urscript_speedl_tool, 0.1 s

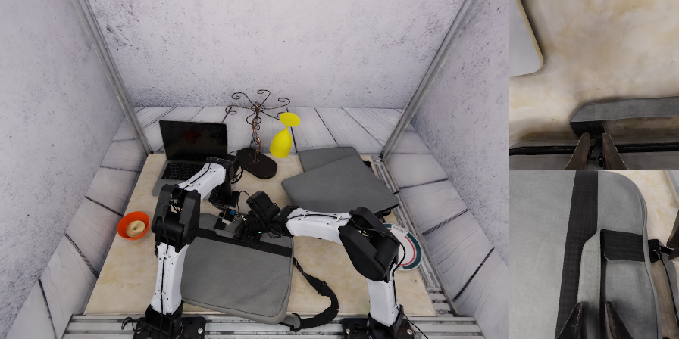R -53 809 415, -67 74 12, 18 0 98, 19. L -104 829 530, 1 100 0, 97 -1 -24, 10. Camera 876, 1 75 66, 100 -1 0

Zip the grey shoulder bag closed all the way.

speedl(in_tool([0.002, -0.006, 0.002, 0.03, 0.01, -0.04]), a=5) # right
rq_move(222) # right
speedl(in_tool([-0.003, 0.004, -0.004, 0.00, 0.00, 0.00]), a=5) # left
rq_move(255) # left
